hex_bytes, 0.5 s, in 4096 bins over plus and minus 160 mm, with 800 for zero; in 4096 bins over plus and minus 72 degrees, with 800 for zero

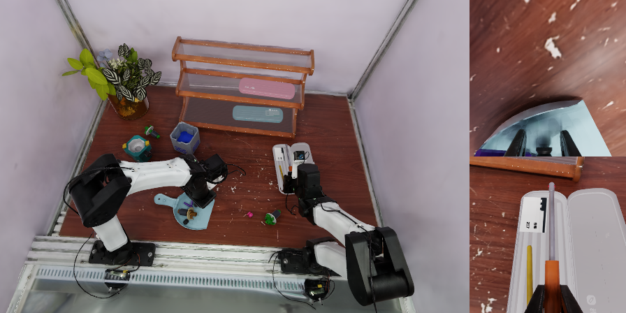R 230 833 421, -4 64 76, 100 0 6, 12. L -95 862 329, 3 100 3, 73 0 -69, 27. Camera 883, 2 86 51, 100 -2 0

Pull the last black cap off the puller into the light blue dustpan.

7A17F2874808843805FFF7DE7CB63E8127FE853B4D
